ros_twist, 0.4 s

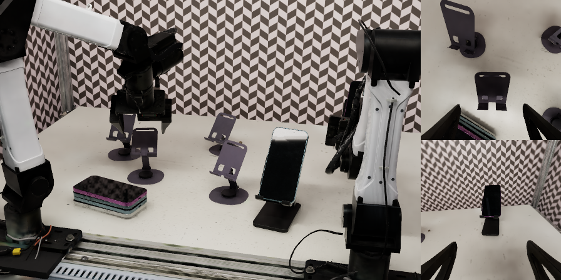R 378 -294 137, 100 -1 -9, -2 -100 -7, 98. L 298 177 125, 45 14 -88, 27 -96 -1, 84. Camera -780 -223 562, 90 21 -38, 22 -97 0

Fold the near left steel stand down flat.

right_twist: {linear: {x: 0.000, y: 0.000, z: 0.000}, angular: {x: 0.00, y: 0.00, z: 0.00}}
right_gripper: {position: 0.098}
left_twist: {linear: {x: 0.020, y: 0.002, z: -0.040}, angular: {x: 0.01, y: -0.02, z: -0.02}}
left_gripper: {position: 0.084}
